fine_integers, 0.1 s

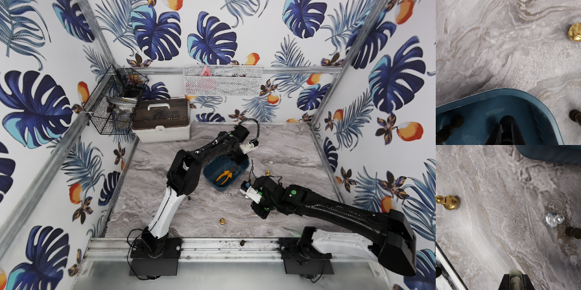R 150 -101 111, 26 34 -90, 81 -59 0, 11. L 402 -75 83, 18 -38 -91, -89 -45 1, 11. Camera -140 47 875, 63 1 -78, 0 -100 -1
14953,-10088,11135,-25760,-13033,-5819,1090,40190,-7479,8267,24360,-14889,5328,1135

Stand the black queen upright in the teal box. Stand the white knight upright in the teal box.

14953,-10088,11141,-25759,-13032,-5822,0,40267,-7776,4867,24321,-14866,5513,0
